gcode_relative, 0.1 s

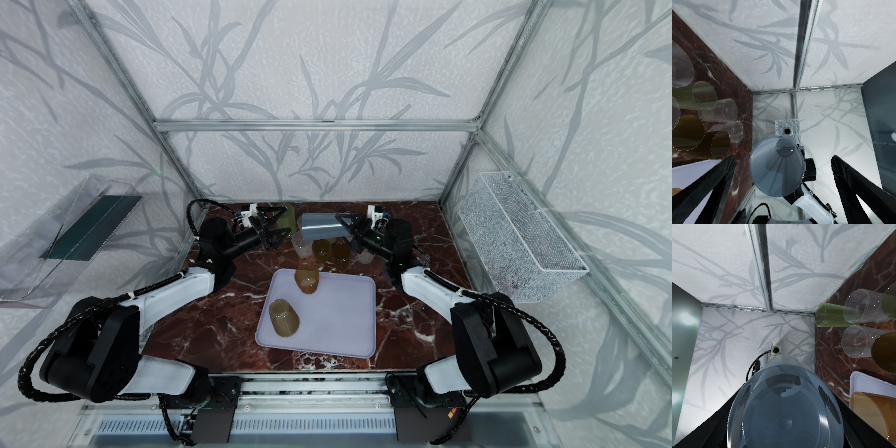R 387 -74 270, 57 82 -3, 6 -7 -100, 69. L 395 91 278, 60 -80 -1, -5 -5 100, 95. Camera -48 -59 799, 64 0 -77, 0 -100 0

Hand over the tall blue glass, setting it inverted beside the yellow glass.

T1 G91 G1 X-10.4 Y-0.9 Z-2.1 A-3.2 B-2.0 C2.0 S52.4
T2 G91 G1 X5.9 Y3.1 Z-1.4 A3.2 B-1.5 C-1.3 S95.0
